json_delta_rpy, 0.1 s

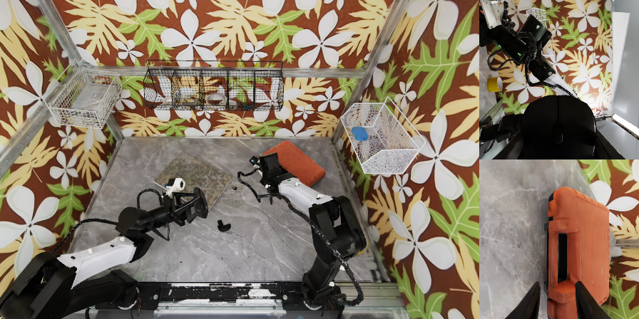R 435 -210 107, 70 -19 -69, 46 -61 64, 36. L 213 59 274, 28 -93 25, -6 25 97, 57. Camera -118 -57 882, 63 -1 -78, 0 -100 1

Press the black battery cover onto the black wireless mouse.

{"right": {"position": {"x": -8.8, "y": 10.4, "z": -1.3}, "rotation": {"roll": 0.4, "pitch": 1.5, "yaw": -0.7}}, "left": {"position": {"x": 4.2, "y": 5.5, "z": 0.1}, "rotation": {"roll": -0.1, "pitch": 0.0, "yaw": 0.7}, "grip": 0.32}}
